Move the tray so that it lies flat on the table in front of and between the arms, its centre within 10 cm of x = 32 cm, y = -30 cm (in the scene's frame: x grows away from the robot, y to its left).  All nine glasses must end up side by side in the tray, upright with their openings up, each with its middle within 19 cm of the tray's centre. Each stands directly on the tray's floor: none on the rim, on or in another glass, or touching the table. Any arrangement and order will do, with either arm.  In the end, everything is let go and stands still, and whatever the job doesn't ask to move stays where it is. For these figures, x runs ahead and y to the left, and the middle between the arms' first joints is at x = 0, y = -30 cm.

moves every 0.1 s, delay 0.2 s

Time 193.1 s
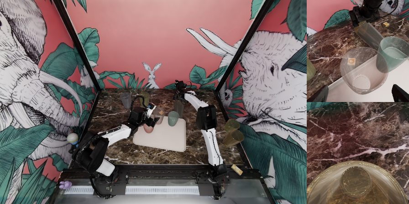C550 R564706430517585549595499468081 L503681375561546564572500431090

R508472498 L478498501490494508500
R514463496 L480499505491494507500
R517459493499499499500 L481500507491493507500
R521454489 L480499511492492507500
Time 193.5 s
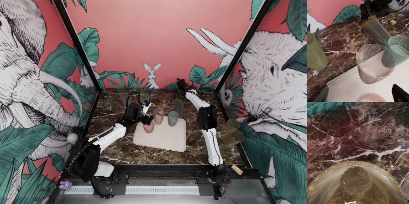C550 R566702431516586549595500468081 L495677375555552565576499435090

R516456491 L484500509493493506500
R513451485502498500500 L485504511492493506500
R509444478502497500500 L485509514491492506500
R507435474503497500500 L484510518490491506500
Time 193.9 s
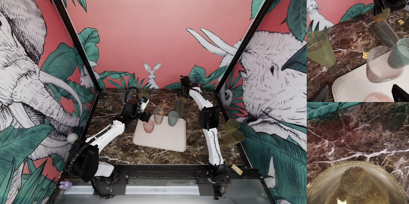C550 R572696430517587546595498468081 L491673378550556567580500440090

R502434468504497500500 L482510524489488506500
R497442462503498500500 L481510527488487507500
R489456456502498499500 L482511531487486507500
R483463457502498499500 L483513531486485507500
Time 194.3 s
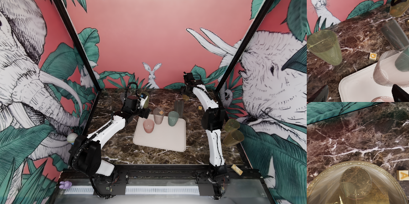C550 R573683424515587547595499470081 L488672384543560567584500446090

R475468457502498500500 L483516530486485506500
R473468460504499500500 L483518529486486506500
R476469459504500499500 L483518528486487506500
R480470459504502499500 L483518529487488506500
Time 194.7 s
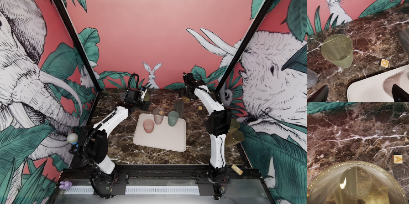C550 R567677412513588546597499475081 L486671396533566568590499457090

R481471459505502499500 L485518526489491505500
R481473458504503499500 L485518524490494504500
R482474457504503499500 L488518513491496504500
R482474458504503499500 L491516505493497504500
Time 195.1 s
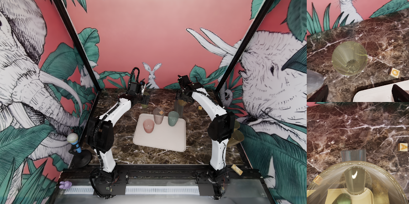C550 R558672401511588546598499478081 L483672407525570566594499466090

R485476456504503498500 L494515497493498503500
R487477456503503498500 L495514497494499503500
R489479454503503498500 L495514497494499503500
R490481454503503498500 L495513497494499503500
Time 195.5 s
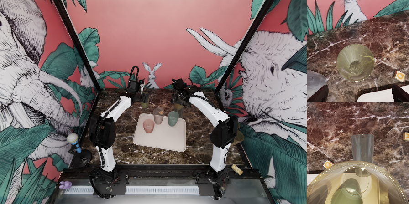C550 R549669389509588547598500481081 L481673410523572566595499468090

R491485453503503498500 L496512498495499503500
R491486454504504498500 L496509499496499502500
R491490455504504498500 L497505500
R491492457504504498500 L498500501
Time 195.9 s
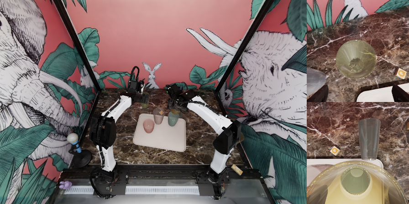C550 R541666377508588547599500483081 L481676409522575563595499468090

R490497459504504498500 L499498501
R490500461504504498500
R491508467504504498500
R492514473504504499500
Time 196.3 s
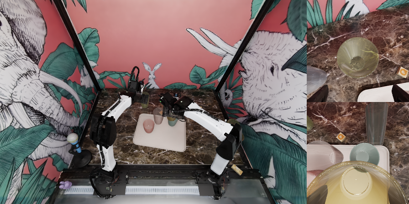C550 R533667364508588547599499485081 L480676409521576562595499469090

R494520483505504499500
R492523492506504500500
R492526501507504501500
R492529506507503501500
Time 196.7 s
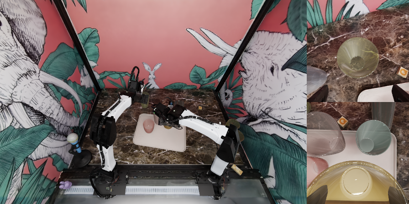C550 R528676355509589545599497486081 L480676409521576562595499469090

R496522507506503499500
R496522508506502499500
R497518508506502499500
R499520507505501498500
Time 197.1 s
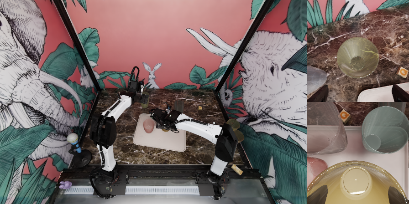C550 R525685355508588547599499485081 L480676409521576562595499469090

R501516505505501497500
R502513505504501497500
R504510504504501497500
R504509504504501497500
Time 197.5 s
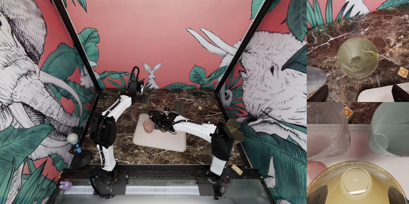C550 R522692357507588548599500485081 L480676409521576562595499469090

R506510502504501496500
R506510502503501496500
R507510502503501496500
R507509502503501496500
